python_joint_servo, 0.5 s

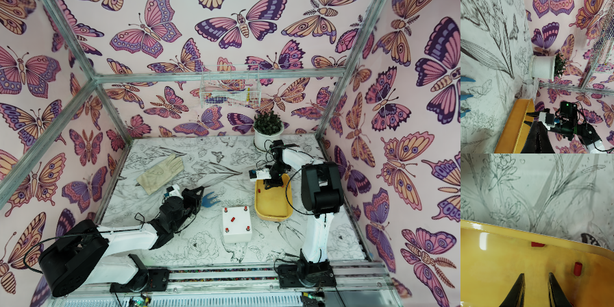R joints 8 115 84 -58 -16 -85, 365 -205 56, -3 29 -96, 100 6 -1, 25. L joints -43 77 18 46 -15 -93, 297 83 153, 86 -46 -22, 20 -11 97, 0. Camera -134 -38 874, 65 0 -76, -2 -100 -2
right.servo_j([0.144, 2.012, 1.458, -1.005, -0.278, -1.485])
right.gripper.move(0.025)
left.servo_j([-0.750, 1.340, 0.310, 0.801, -0.254, -1.620])
left.gripper.move(0.000)

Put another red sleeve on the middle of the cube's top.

right.servo_j([0.171, 2.033, 1.401, -0.916, -0.277, -1.444])
